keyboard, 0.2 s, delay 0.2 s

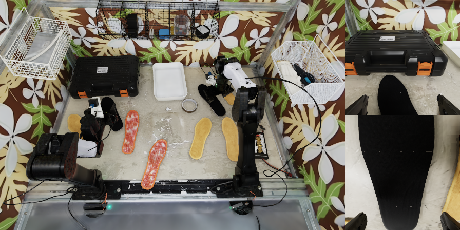R 258 823 610, 1 100 -2, 90 0 43, 90. L -305 753 502, 0 18 98, 100 -5 1, 86. Camera 871, 2 85 52, 100 -2 0

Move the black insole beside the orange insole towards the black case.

R> a1 f9 L> d5 r2 w9 k3 q5 l5 x24
